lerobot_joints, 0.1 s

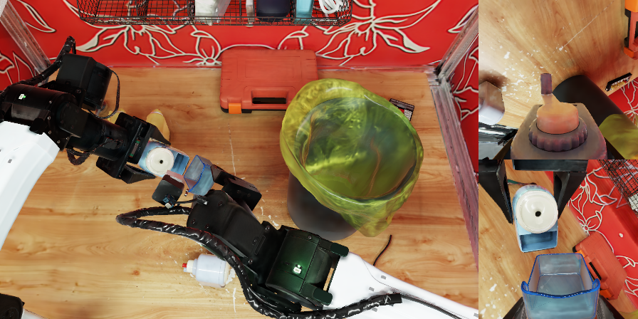R joints 67 84 75 -27 33 -20, 252 42 290, 77 42 -48, 64 -52 57, 53. L joints -14 95 96 -74 28 -75, 326 147 243, 15 -52 -84, 82 -42 40, 58. Camera 12 -24 838, 46 3 -89, 2 -100 -2
{"right_j1.pos": 66.9, "right_j2.pos": 84.2, "right_j3.pos": 75.0, "right_j4.pos": -26.5, "right_j5.pos": 32.6, "right_j6.pos": -20.0, "right_grip.pos": 57, "left_j1.pos": -13.5, "left_j2.pos": 95.5, "left_j3.pos": 96.2, "left_j4.pos": -74.0, "left_j5.pos": 27.7, "left_j6.pos": -75.2, "left_grip.pos": 63}

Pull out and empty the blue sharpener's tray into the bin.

{"right_j1.pos": 66.1, "right_j2.pos": 86.0, "right_j3.pos": 73.4, "right_j4.pos": -21.9, "right_j5.pos": 30.7, "right_j6.pos": -18.7, "right_grip.pos": 14, "left_j1.pos": -13.5, "left_j2.pos": 95.5, "left_j3.pos": 96.2, "left_j4.pos": -74.0, "left_j5.pos": 27.7, "left_j6.pos": -75.2, "left_grip.pos": 18}
